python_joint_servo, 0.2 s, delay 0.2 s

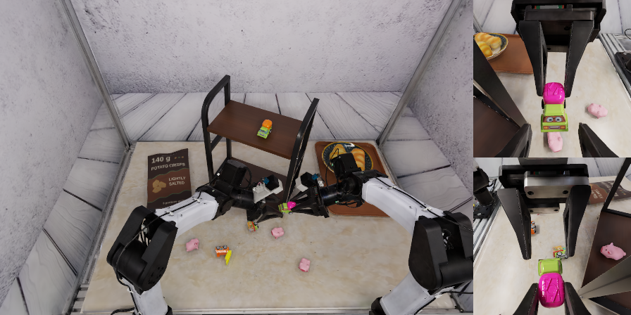R joints 12 94 67 -43 -60 -64, 305 -95 174, 0 88 -48, 100 -3 -6, 24. L joints -33 100 64 -4 49 28, 302 -38 170, 2 -91 -42, -100 -5 5, 46. Camera -147 86 893, 67 0 -74, -1 -100 0
right.servo_j([0.208, 1.647, 1.166, -0.759, -1.039, -1.118])
right.gripper.move(0.024)
left.servo_j([-0.574, 1.737, 1.112, -0.063, 0.854, 0.490])
left.gripper.move(0.046)

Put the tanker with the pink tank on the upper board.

right.servo_j([0.208, 1.644, 1.166, -0.759, -1.039, -1.121])
right.gripper.move(0.013)
left.servo_j([-0.610, 1.755, 1.120, 0.010, 0.808, 0.437])
